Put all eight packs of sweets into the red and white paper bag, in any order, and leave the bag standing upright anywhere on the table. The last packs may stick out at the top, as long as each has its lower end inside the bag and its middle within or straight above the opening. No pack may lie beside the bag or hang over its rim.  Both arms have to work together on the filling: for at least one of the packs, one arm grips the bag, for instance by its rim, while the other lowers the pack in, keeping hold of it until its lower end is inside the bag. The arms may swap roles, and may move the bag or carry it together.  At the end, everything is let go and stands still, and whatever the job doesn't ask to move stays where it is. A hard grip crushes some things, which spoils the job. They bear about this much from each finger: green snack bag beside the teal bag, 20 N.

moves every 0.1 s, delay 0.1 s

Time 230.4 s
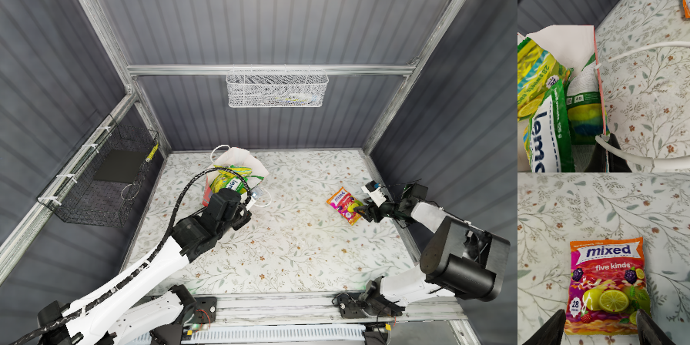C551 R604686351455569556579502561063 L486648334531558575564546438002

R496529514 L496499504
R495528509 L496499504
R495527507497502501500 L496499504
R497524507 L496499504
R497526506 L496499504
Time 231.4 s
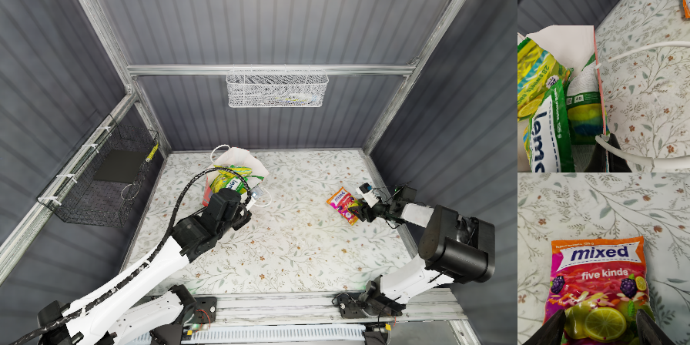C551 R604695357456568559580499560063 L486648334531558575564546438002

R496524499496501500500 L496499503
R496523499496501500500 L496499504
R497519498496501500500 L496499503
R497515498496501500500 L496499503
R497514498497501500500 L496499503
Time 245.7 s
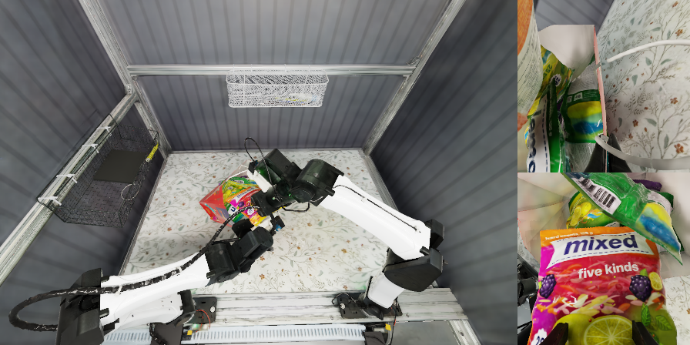C551 R498638324456586525576521561044 L494660325516546587549573452002

R533470483506499496500 L503500502
R528468490513498498500 L503500502
R522465497519496501500 L502500502
R515473504519496502500
R508483508517497502500
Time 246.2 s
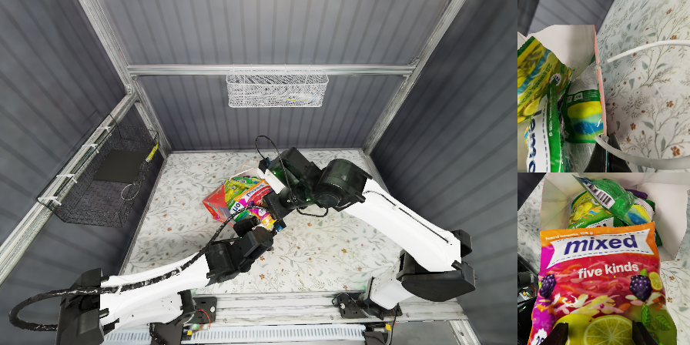C551 R506630321457585532576514563044 L496660325518546587549572451002

R501491511515498501500 L499501501
R498493511515498502500 L499501501
R498491510513498503500 L499502501
R501487507510498504500 L499502501
R502484504508499504500 L499502501
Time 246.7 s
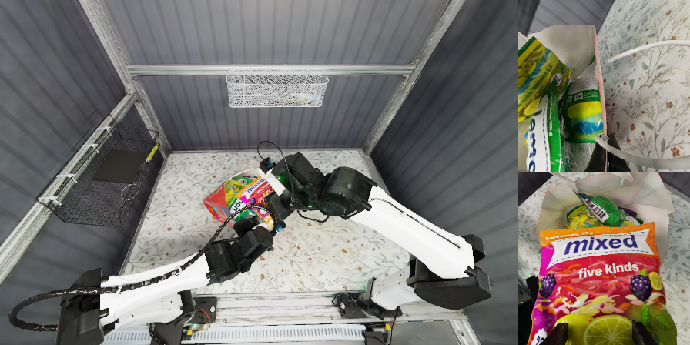C551 R506628324457579544574504567044 L496660325519546587549572451002

R503486502506499503500
R504490501504500502500 L499502501
R504491500504499502500 L499502500
R503492500503500502500 L499502500
R502495500
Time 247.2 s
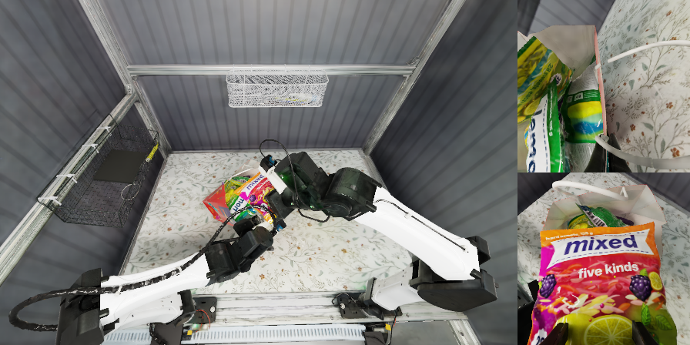C551 R507626324454576547573502568044 L496660325519546587550572451002

R500498500 L498502501
L498501501
R499502500 L499501500
R499502500
hold
L498501500
L498501500
L498501500
L498501500
L498501500
L498501500
L498501500
R502496499499500499500 L502496496498499499498
R504491499498500499500 L506490493496499497498
R506485499497500498500 L512483488494499495498
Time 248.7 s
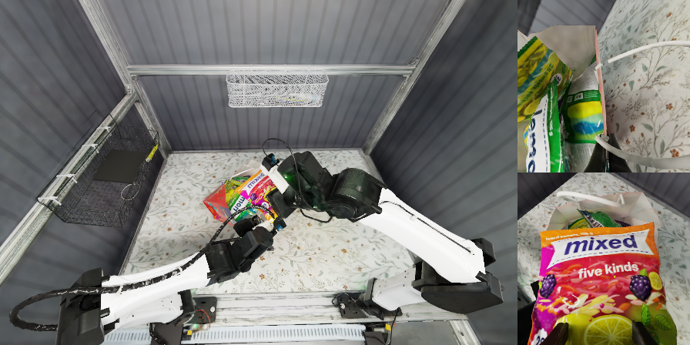C551 R507624324454574548574502568044 L496660325519546587551571452002

R508482499495500497500 L516477484492500493498
R510486498494500496500 L519475480491501492498
R513493497492499494500 L519475479491501491498
R515500496491500493500 L517477480491501492498
R515502497491500493500 L514479482491501493498
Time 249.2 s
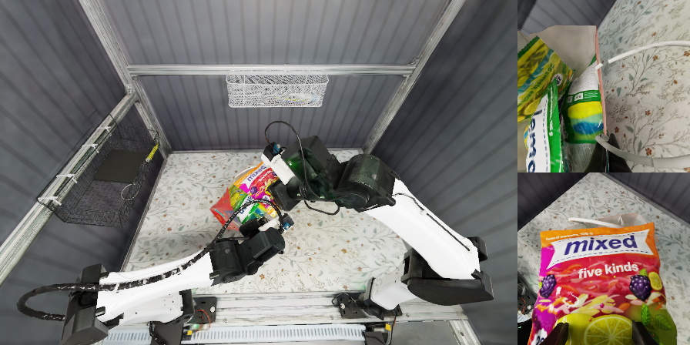C551 R508615324453575547573503568044 L503654320523551583559560446002

R513505497492500494500 L510483486493501495498
R512507497493499494500 L508486487494501496498
R510508497493500495500 L507489487495501497498
R509507498494500496500 L507490488495501497498
R507506499495500497500 L507491488495502498498
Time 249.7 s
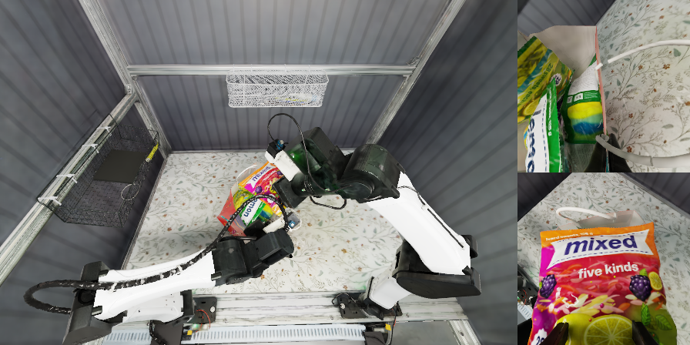C551 R511614324456579543574504568044 L508650316527555579564551443002

R507506499495500497500 L506492489495502498498
R507505500495500497500 L507492488494502497498
R506505500495500497500 L508493487494503497498
R506505500496500497500 L507494489495503498498
R505506500496499497500 L505495490496503499498
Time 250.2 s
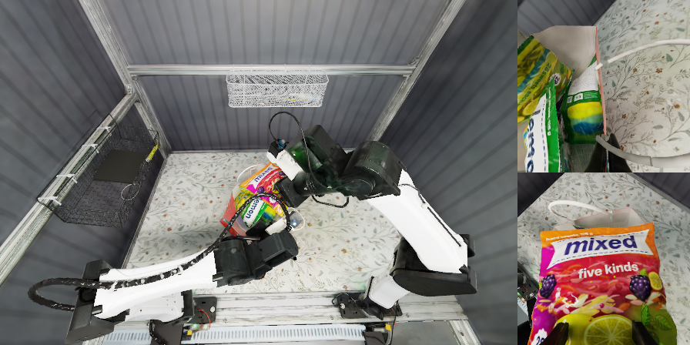C551 R512614323458581541574504567044 L510648314528556578567546442002

R504505500496499498500 L504496491496503500498
R503505500497500498500 L503496492496503500498
R503504500497500498500 L503496492497503500498
R502504500 L503497492497504500498
R502503500 L502498493497504501498
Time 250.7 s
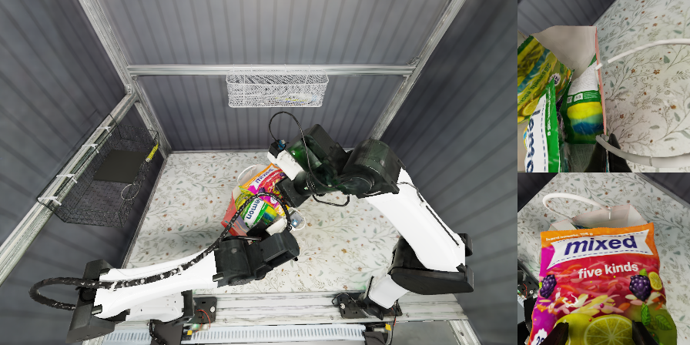C551 R513615323459582539574505567044 L510647314529557577568545442002

R501502500 L501499495498503501498
L500500496499503502498
L499501497499502502498
L499501498500502502498
L499501498500502502498
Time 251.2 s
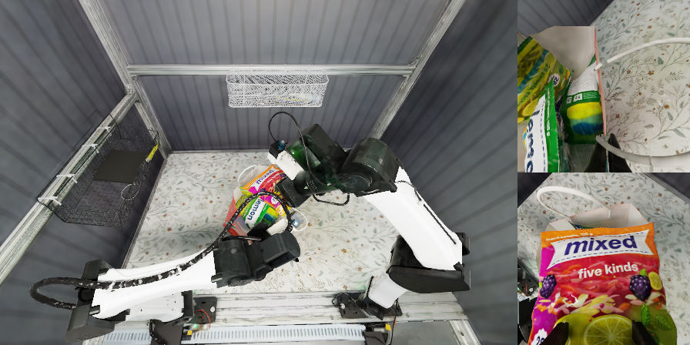C551 R513616323460583538574505567044 L511647312531558576568542440002

L498502499
L498501499
L498501499
L498501499
L498501499
L498501500
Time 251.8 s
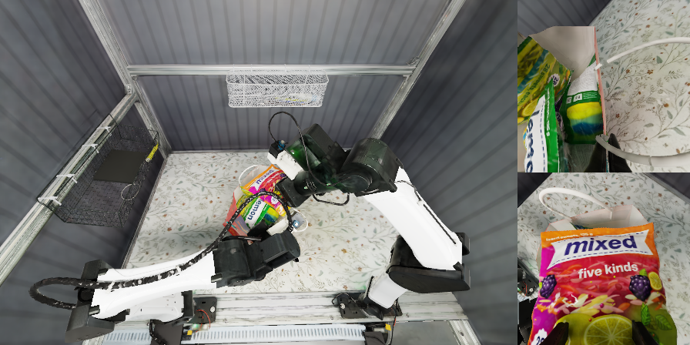C551 R513616323460583538574505567044 L511646312531558575567543439002

L498502500
L498502500
L498502500
L498502501
R499502502 L499502501
R498504504499499499500 L499502501
R497506505 L499502501
R496507507498499498500 L499502501
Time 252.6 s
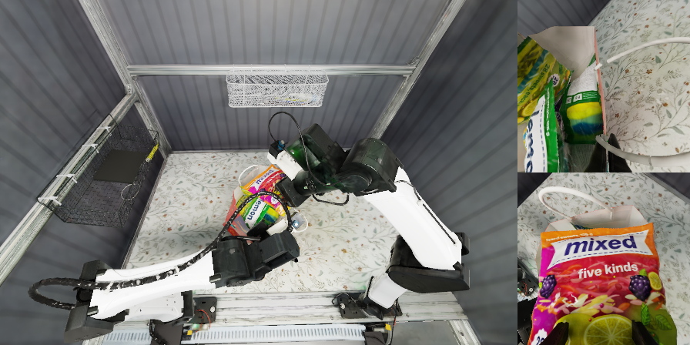C551 R513616324460583538574505568044 L511646312532558575566543439002

R496508506497499498500 L499502501
R496507505497499498500 L499502501
R498508503497498497500 L499502501
R500506501497499498500 L499502501
R501507501497499498500 L499502501
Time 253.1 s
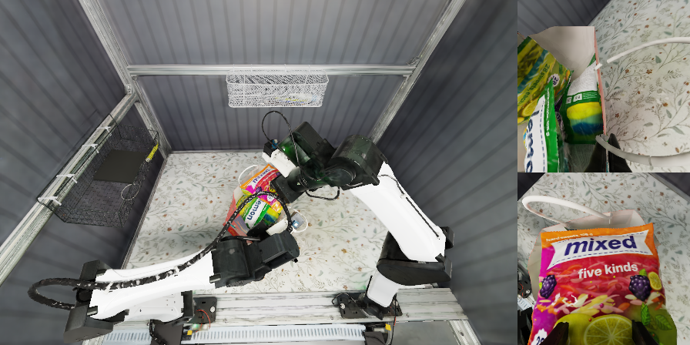C551 R511618327461585536573504568044 L511646312532558575566543439002

R501508501497499498500 L499502501
R499509501497499498500
R498511501497499497500
R497512501497500497500
R498512502497500497500
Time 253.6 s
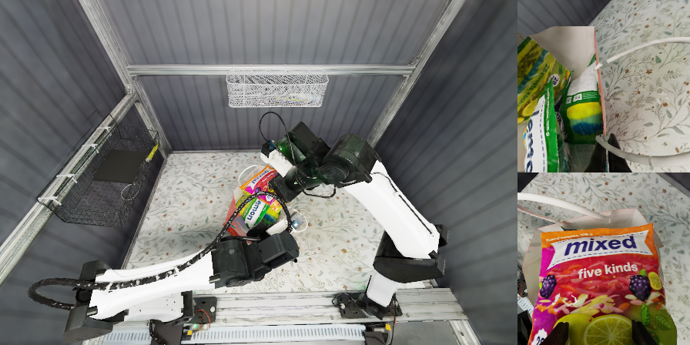C551 R510621328463586535573504568044 L511646312532558575566543439002

R498511502497500498500
R499509501497500498500
R498510501497500498500
R498512502497500498500
R497514503497500497500
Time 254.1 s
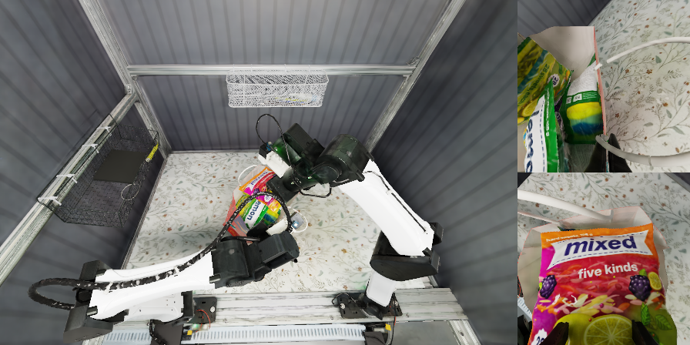C551 R509622329464587533573504568044 L511646312532558575566543439002

R496516504496500497500
R496519504496500497500
R496521504496500496500
R497523505496500495500
R498522505496501495500
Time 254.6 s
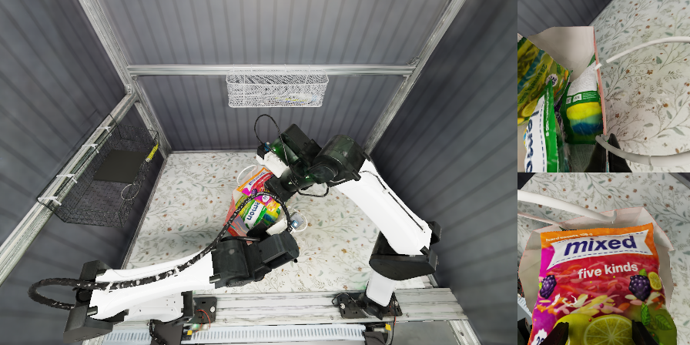C551 R508623329462587532572506569044 L511646312532558575567542439002

R498524505495501495500
R498526505495501494500
R498529506495501494500
R499531506495501493500
R499533506494501493500
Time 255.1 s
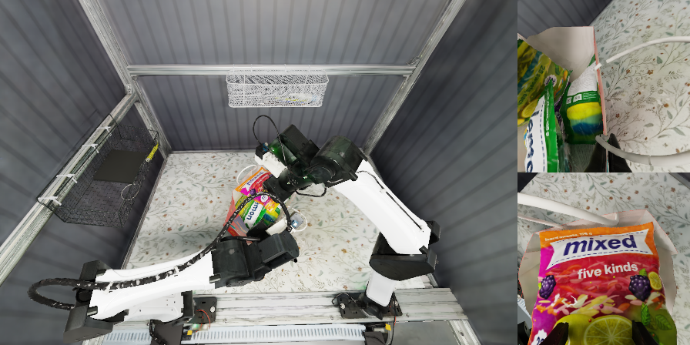C551 R506624330461586532571506570044 L511646312531558575567543439002

R500500500500500500500
R500500500
hold
R501504500
R501504500
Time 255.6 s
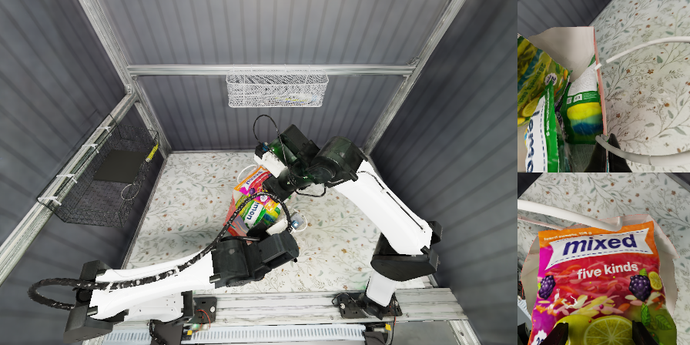C551 R506624330460586532571506570044 L511646312531558575566543439002

R501504500
R501504501
R501504501499501499525
R501504500499500499525
R501503500499500499514
R501503500
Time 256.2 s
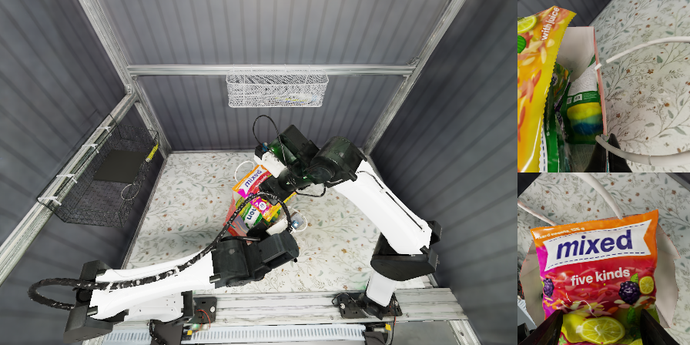C551 R506624330460586532571506570068 L511646312531558575566544439002

R501503500
R501502500
R501502500
R501502500
R500502499
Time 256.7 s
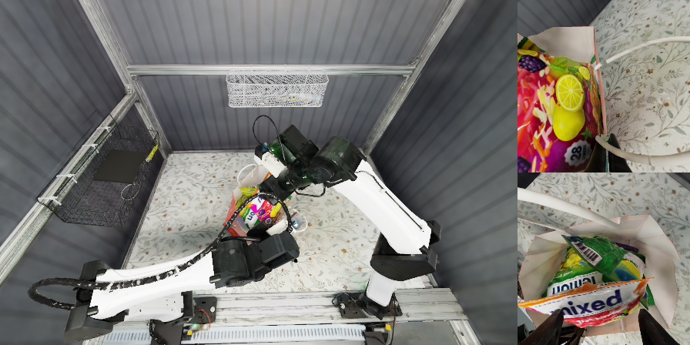C551 R506624330460586532571506570068 L511647312531558575566544439002

R500502499
hold
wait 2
R504491497503500503500
R508482494506500506500
R518469494508500509500
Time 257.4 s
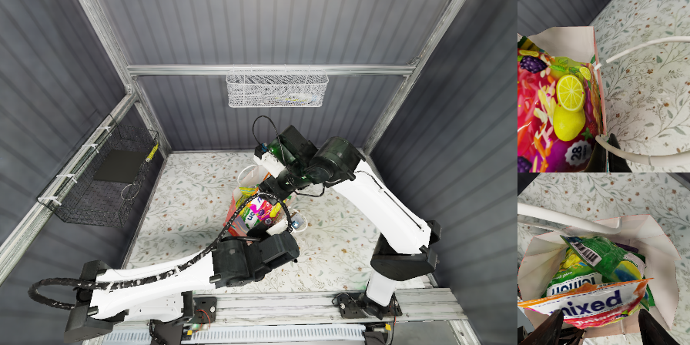C551 R506625330460586532571506570068 L511647312531558575566543439002

R527456494510500511500
R524455497511500511500
R530462501511501510500 L498498502499500500498
R534472504510501508500 L495497504498500498498
R534479507509501506500 L494496504497500498498
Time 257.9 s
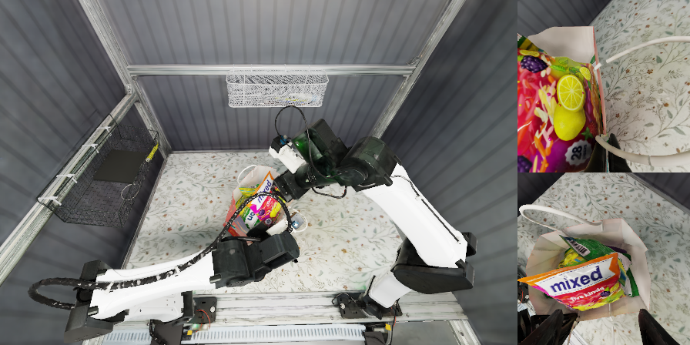C551 R515617330455580540572506569068 L511647312531558575566543439002

R535481509510502506500 L490493508495500495498
R534484509510501506500 L486491512493501494498
R534488508509501505500 L484491513493501493498
R535487510510501505500 L482491515492502493498
R534487510510501505500 L480492515491503493498
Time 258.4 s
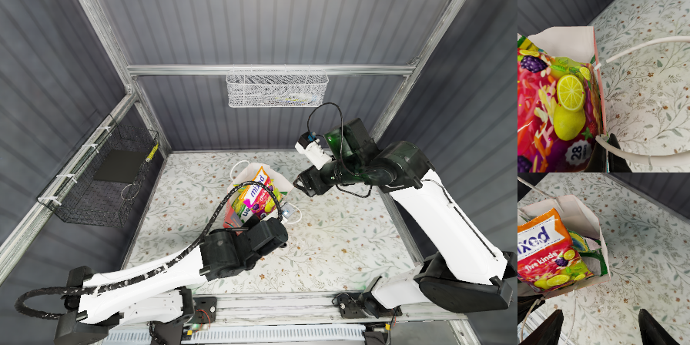C551 R532618335458578547578504563068 L507644316535560572571533438002

R532487509510500505500 L480492515492503493498
R533487509511500505500 L481494514492504493498
R530487508511499504500 L483495512493505495498
R526487506510499504500 L485496511494505496498
R518485504510498503500 L489497507495505497498
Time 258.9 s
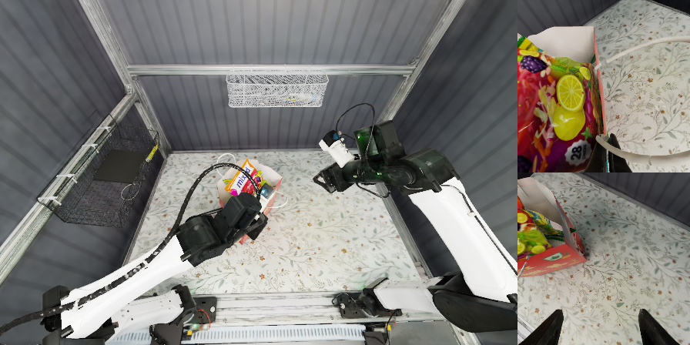C551 R548620341462575554583502556068 L499641323542563566576516437002

R507485501509496503500 L490498506496506498498
R499484498508496503500 L490499506496506498498
R496483497507496503500 L490499506496506497498
R497484496506497503500 L492499504497505498498
R497484496506497503500 L495499502498505499498
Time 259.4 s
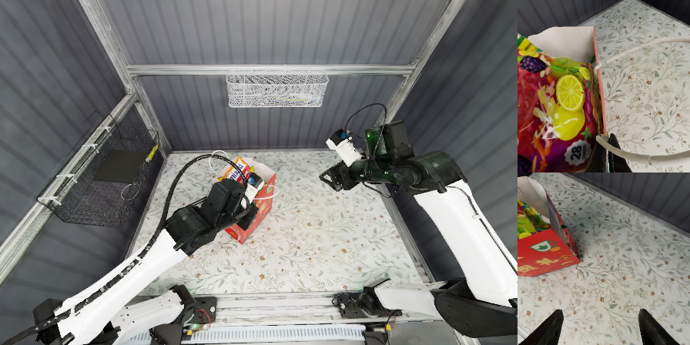C551 R552620343462574556583500556068 L494640328546564561577505436002

R497484496506497503500 L496500501498505500498
R498485496505498503500 L496500501498505500498
R499489497504499502500 L496499502498505499498
R499493499 L495499502498505499498
R499497501 L497500501498504499498
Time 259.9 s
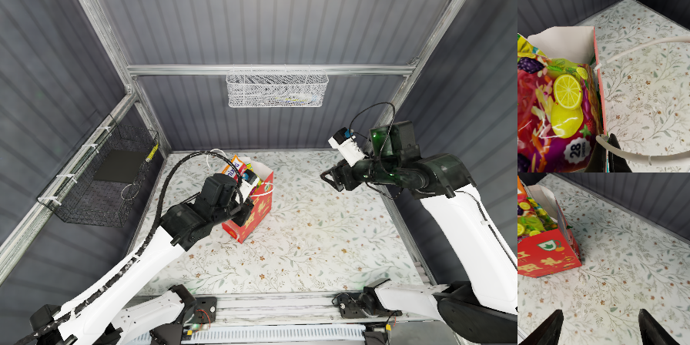C551 R552617341459570558581500558068 L492640330549564559576502435002

R500498502 L499500500499503499498
hold
hold
hold
R500502501
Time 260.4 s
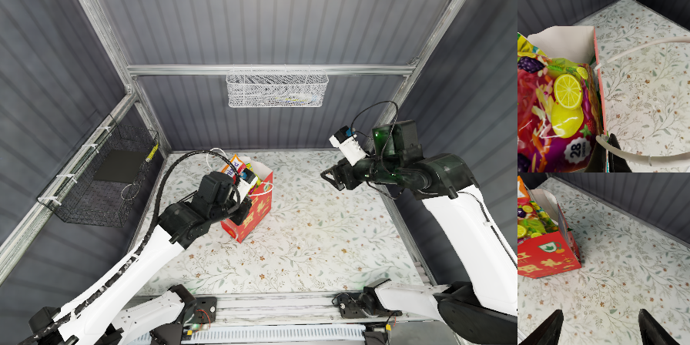C551 R551616342458569559581499558068 L491640330550564558575501434002

R500502501
R500502501
R500502500
R500503501
R500503501
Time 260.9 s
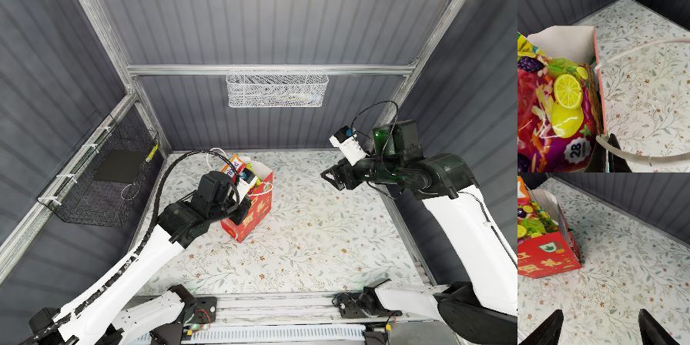C551 R551615342458569559581499558068 L491640330551564557575501433002

R500502501
R500502500
hold
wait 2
L501500500500501500528
L501500500500500500528
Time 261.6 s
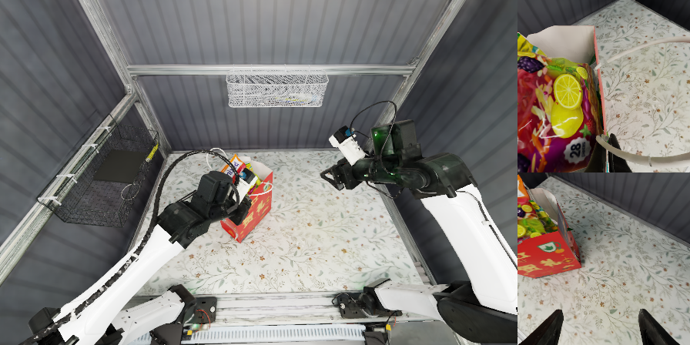C551 R551616342458569559581500558068 L491640330551565557574501433006

L501497501500500499519
L500495501
L500495501
L500495501
L500495501
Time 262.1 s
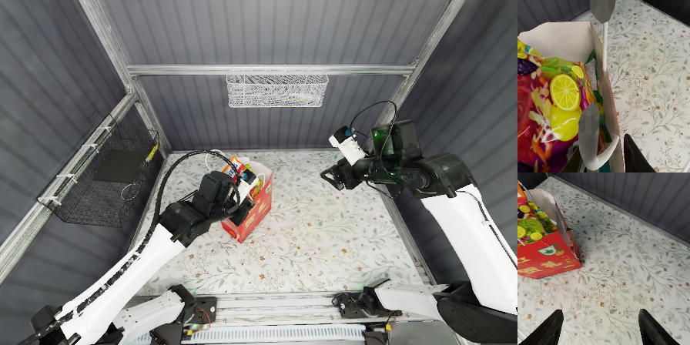C551 R551616342458569559581500558068 L491641330551566556573501432028

L500495501
L500495501
L500497501
L500498500
hold
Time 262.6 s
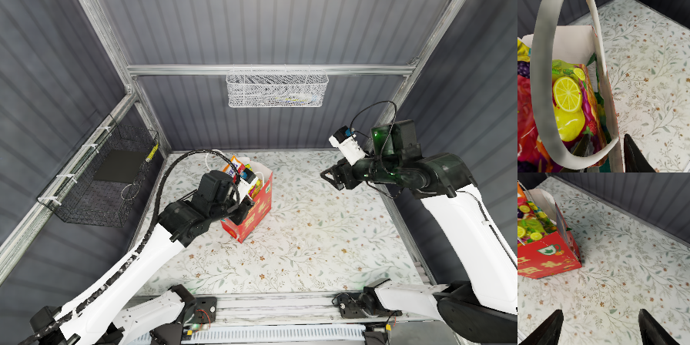C551 R551616342459569559581499558068 L491640330551565556574501432028

hold
L496488495
L491477490
L486467484
L482465479
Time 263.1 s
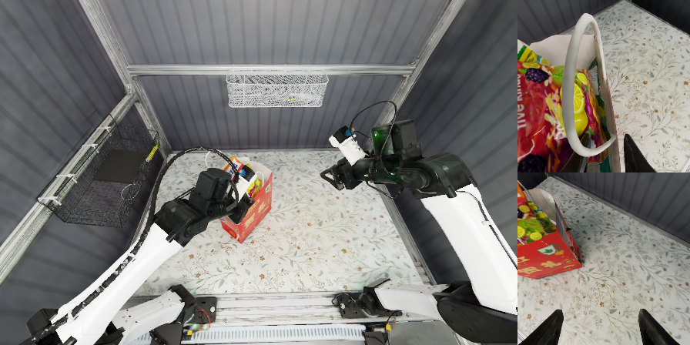C551 R551616342459570559581499558068 L490635330552563558574500433028

L478468472497501502500
L475473468495501504500
L472475464494501505500
L471476461494502505500
L479490469493503506500
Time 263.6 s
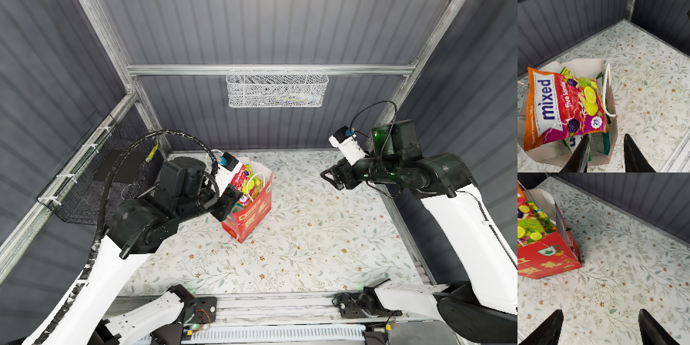C551 R551616342459570559581499558068 L482615323553558562576501435028

L487506478493503506500
L495519487492503507500
L498521493492503506500
L500517495494503505500
L500515496495503505500
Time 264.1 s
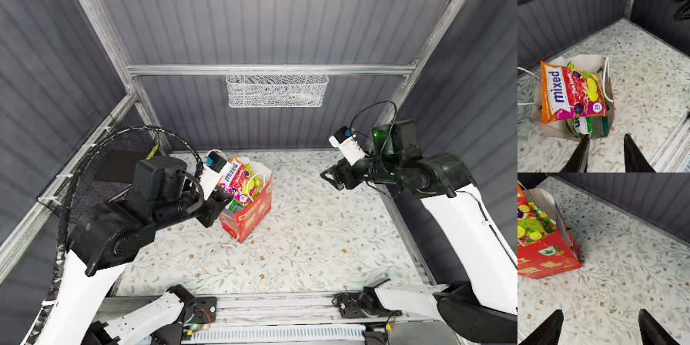C551 R551616342459570559581499558068 L478610317552560561576500435028

L501513497496502504500
L501509497497501502500
L501506498
L500503500
hold
